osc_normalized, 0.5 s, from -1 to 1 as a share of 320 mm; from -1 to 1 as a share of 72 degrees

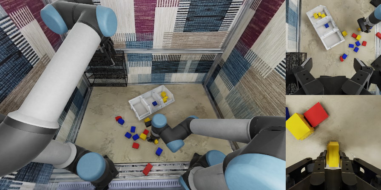R 182 -30 35, 0 0 -100, 39 -92 0, 22. L 440 199 520, 0 -28 -96, -100 0 0, 85. Camera -106 57 884, 63 -1 -77, -2 -100 -1

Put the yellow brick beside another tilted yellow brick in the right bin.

[0.000, 0.000, 0.001, 0.000, 0.000, 0.000, 1.00, 0.000, 0.000, 0.000, 0.000, 0.000, 0.000, -1.00]
